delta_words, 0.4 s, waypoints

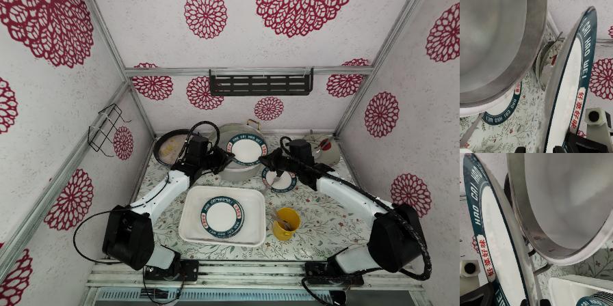R 120 628 493, -70 45 56, 35 89 -29, 4. L -10 620 499, 71 44 54, 39 -89 22, 17. Camera 857, -2 76 64, 100 2 0

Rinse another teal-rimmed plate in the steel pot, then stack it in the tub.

R right 1 down 7 near 1 tipnear 1 tipright 1 open 29 L right 1 up 5 away 1 tipaway 1 close 17
